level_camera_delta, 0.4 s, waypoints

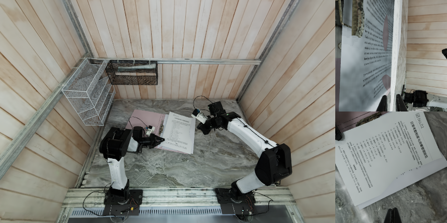R 195 714 474, -45 83 32, 61 2 80, 0. L -29 835 449, 94 26 23, 26 -96 0, 12. Camera 876, 0 76 65, 100 -1 0

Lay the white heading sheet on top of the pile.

R502500500500501499500 L502512498486499523508
